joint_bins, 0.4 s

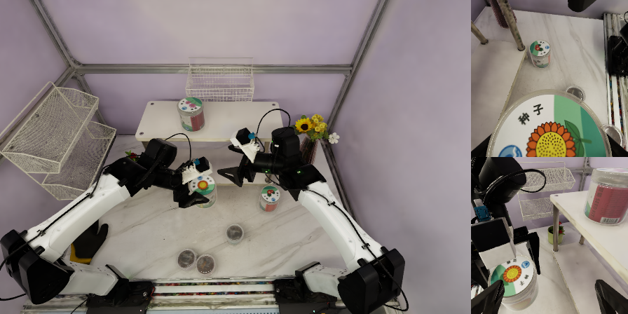R joints 22 72 69 -18 -46 -16, 291 -51 357, 32 91 -25, 94 -33 1, 91. L joints -35 81 78 -49 32 34, 248 27 268, 14 -73 -66, -98 -18 -1, 83. Camera -133 -60 885, 64 -2 -77, -2 -100 1

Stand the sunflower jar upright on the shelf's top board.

114 130 109 107 87 80 255 129 145 160 103 137 143 217
